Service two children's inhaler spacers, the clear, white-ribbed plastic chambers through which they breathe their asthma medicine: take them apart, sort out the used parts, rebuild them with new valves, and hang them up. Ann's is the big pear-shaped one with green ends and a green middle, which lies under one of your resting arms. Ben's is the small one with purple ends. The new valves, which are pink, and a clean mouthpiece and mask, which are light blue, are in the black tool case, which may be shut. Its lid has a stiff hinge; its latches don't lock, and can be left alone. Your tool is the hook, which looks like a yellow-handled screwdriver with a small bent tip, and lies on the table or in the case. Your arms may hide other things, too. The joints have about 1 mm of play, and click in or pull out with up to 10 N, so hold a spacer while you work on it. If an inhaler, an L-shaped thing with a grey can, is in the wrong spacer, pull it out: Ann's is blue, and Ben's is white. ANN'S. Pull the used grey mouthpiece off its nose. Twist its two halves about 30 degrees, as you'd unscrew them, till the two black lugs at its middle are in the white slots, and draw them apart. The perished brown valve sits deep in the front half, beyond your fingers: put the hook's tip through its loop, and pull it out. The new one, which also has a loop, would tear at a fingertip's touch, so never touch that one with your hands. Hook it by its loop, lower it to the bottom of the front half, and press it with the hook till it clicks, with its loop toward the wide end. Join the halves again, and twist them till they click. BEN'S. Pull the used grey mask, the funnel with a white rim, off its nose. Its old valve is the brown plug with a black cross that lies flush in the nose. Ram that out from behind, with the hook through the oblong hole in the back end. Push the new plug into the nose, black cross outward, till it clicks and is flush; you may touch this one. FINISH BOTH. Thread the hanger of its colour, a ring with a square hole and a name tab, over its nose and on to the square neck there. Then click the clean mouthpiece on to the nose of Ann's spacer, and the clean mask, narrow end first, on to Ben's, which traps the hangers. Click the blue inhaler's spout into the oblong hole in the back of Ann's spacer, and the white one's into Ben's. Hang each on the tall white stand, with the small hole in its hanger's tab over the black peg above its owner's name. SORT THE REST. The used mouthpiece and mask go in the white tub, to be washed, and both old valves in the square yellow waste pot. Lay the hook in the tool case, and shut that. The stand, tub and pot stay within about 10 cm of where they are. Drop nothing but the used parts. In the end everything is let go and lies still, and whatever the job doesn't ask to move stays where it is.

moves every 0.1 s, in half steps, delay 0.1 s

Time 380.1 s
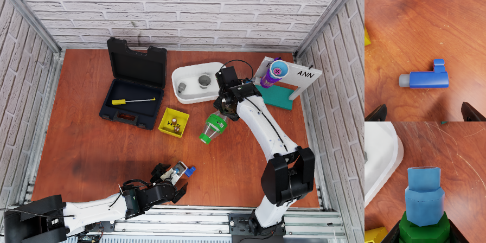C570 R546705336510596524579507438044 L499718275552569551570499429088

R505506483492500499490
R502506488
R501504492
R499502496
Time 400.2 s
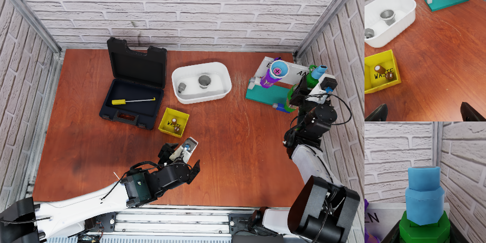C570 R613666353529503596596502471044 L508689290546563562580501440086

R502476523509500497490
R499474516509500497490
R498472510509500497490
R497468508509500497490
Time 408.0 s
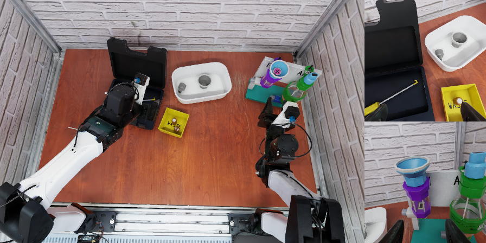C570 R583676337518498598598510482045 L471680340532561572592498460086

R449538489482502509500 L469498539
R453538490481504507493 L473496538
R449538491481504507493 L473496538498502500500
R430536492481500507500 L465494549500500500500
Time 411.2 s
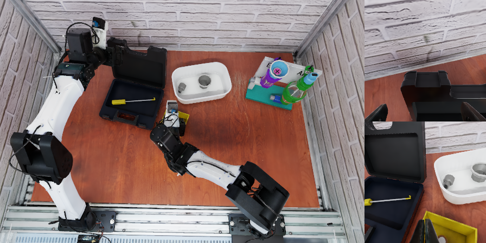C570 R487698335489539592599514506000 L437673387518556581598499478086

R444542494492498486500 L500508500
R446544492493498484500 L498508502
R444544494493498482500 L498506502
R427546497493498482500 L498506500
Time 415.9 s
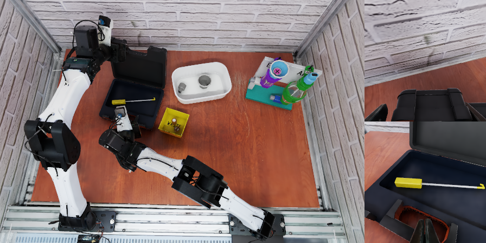C570 R446716336484544589599502517000 L438681396520556580597499477086

R506542503 L511506506
R506536503 L511504506
R506534503496496497500 L509506506
R508534503496496497500 L506508503
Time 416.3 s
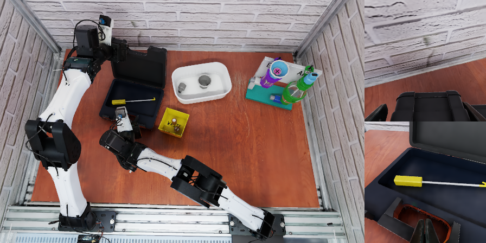C570 R446717336484543589599502517000 L439681397520556581597499476086

R508534501494498497500 L502508500
R508534501494498497500 L500504498
R506530501496498497500
R506530499495498495500
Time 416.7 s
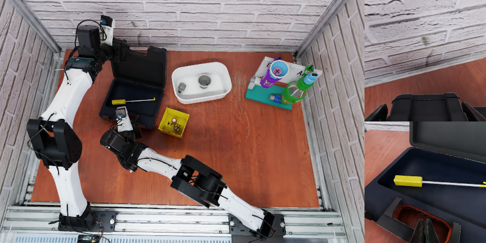C570 R446717336483543589598503517000 L439682397520556580597498477086

R507528497495498495500
R507528497495498493500
R507528495495498493500
R507528495496498491500
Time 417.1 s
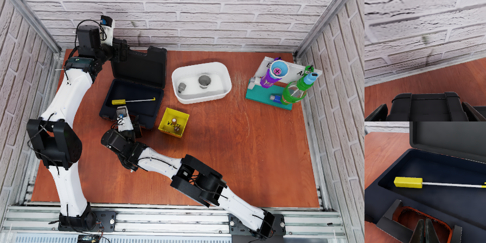C570 R446718337483542589598504517000 L439682397520557580597498477086

R509526496496498491500
R509526496496500491500
R509526496496500491500
R507524495495500493500
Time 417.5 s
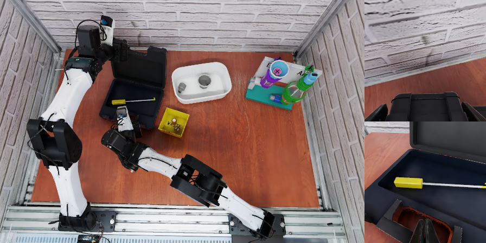C570 R446718337482542589598504517000 L439682397520557580597498477086

R507524495495500493500
R507524495495500493500
R507524495495500493500
R507524495495500493500
R507524495495500493500
R507524495495500493500
R507524495495500493500
R507524495495500493500
R507524495495500493500
R507524495495500493500 L500498500500500502495
R507524495495500493500 L500498500500500502495
R507524495495500493500 L500498500500500502495
R507524495495500493500 L500502500500500502495
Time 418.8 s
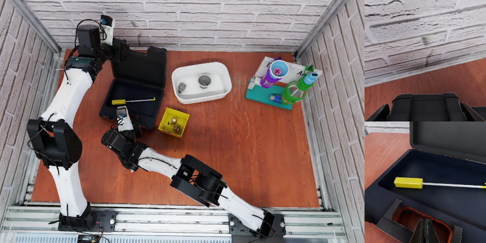C570 R446718337482542589598504517000 L439681397520556580597499477080

R507524495495500493500 L498506500500500500495
R507524495495500493500 L498504500500500500495
R507524495495500493500 L500504500500500500495
R507524495495500493500 L500504500500500500495
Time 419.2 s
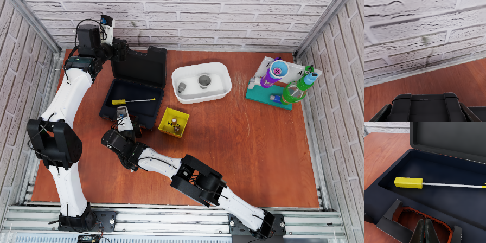C570 R446718337482542589598504517000 L439681397520557580597499477074

R507524495495500493500 L498504500500500500495
R507524495495500493500 L498504500500500500495
R507524495495500493500 L498504500500500500495
R507524495495500493500 L497488495514500499509
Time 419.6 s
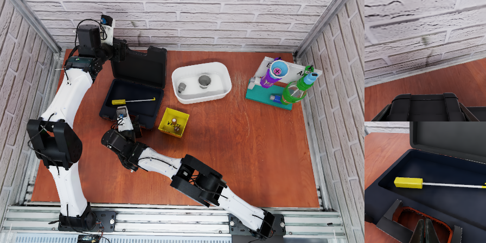C570 R446718337482542589598504517000 L439681397520557580597499477071

R507522495495500493500 L493470493527500495500
R507524495495500493500 L489458472542500493500
R507524495495500493500 L486446455548502490500
R507524495495500493500 L483444438553502489500
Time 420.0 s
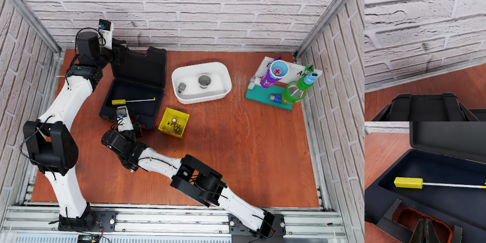C570 R446718337482542589598504517000 L439680394521545587597499477072

R507524495495500493500 L479444433557502490500
R507524495495500493500 L478448429559502488500
R507524495495500493500 L479450425561502489500
R507524495495500493500 L479458423561502489500
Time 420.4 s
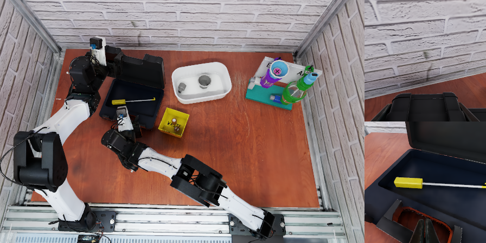C570 R446718337482542589598504517000 L436677381522516596597499477072

R507524495495500493500 L480464419561502489500
R507522495495500493500 L481488427546502490500
R507524495495500493500 L481510434530504493500
R507524495495500493500 L485522449519504495500
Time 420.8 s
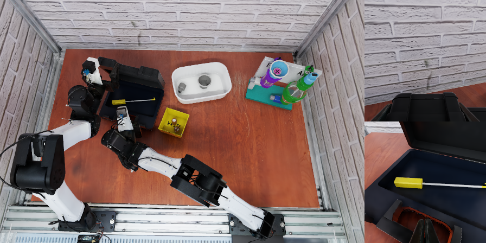C570 R446718337482542589598504517000 L433678369522494597598498478072

R507524495495500493500 L484534444502504500500
R507524495495500493500 L483546436487504504500
R507524495495500493500 L483550438479504506500
R507524495495500493500 L483560438470502509500
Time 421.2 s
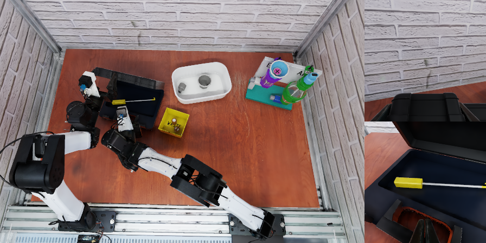C570 R446718337482542589598504517000 L430682360523492597597498476073

R507524495495500493500 L483566438468502510500
R507524495495500493500 L484566442468500508500
R507524495495500493500 L484578444466500510500
R507524495495500493500 L483586446466502510500
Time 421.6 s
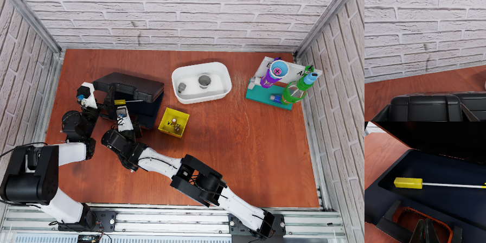C570 R446718337482542589598504517000 L428688352523502597597498477072

R507522495495500493500 L486582453468502508500
R507524495495500493500 L487586457466502510500
R507522495495500493500 L488586463468502508500
R507522495495500493500 L488588465466502510500
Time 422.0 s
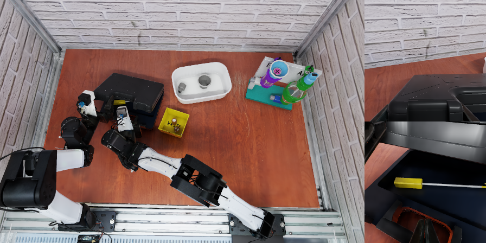C570 R446718337482542589598504517000 L427695346523512597597498477072

R507524495495500493500 L490586468468502508500
R507522495495500493500 L491584472468502508500
R507522495495500493500 L492580476470502509500
R507522495495500493500 L492578478472502509500
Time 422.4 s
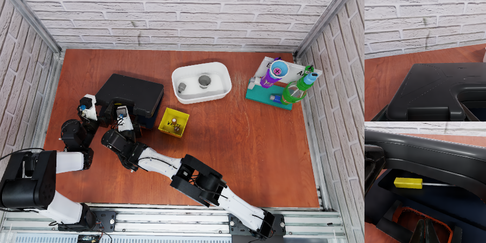C570 R446718337482542589598505517000 L426700343523518596597498477072

R507522495496500491500 L491574480472500507500
R507522493496500491500 L493574481474500508500
R507522493496500491500 L493570482474500508500
R507522493496500491500 L493570482474500508500
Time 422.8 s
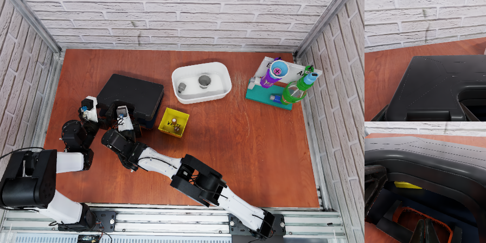C570 R446717337483542589598505517000 L426704342523523595597498477072

R507522493496498491500 L495562483477502506500
R507522493494498491500 L495556485479502506500
R505522493493498493500 L494550487483500505500
R506522491494498491500 L494544489485500505500
